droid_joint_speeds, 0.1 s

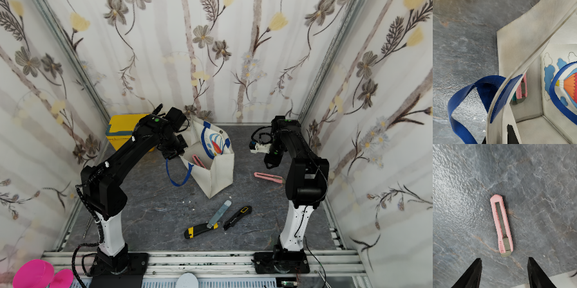R joints -3 114 100 -74 -2 -68, 389 -311 122, 2 4 -100, 91 -42 0, 50. L joints -28 113 113 -75 3 -57, 378 98 202, 22 -14 -97, 44 -87 23, 12. Camera -126 -51 892, 63 -1 -78, -1 -100 1

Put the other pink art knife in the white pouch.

[-0.01, 0.06, -0.16, 0.24, 0.04, -0.19, 0.50, 0.00, 0.00, 0.00, 0.00, 0.00, 0.00, 1.00]
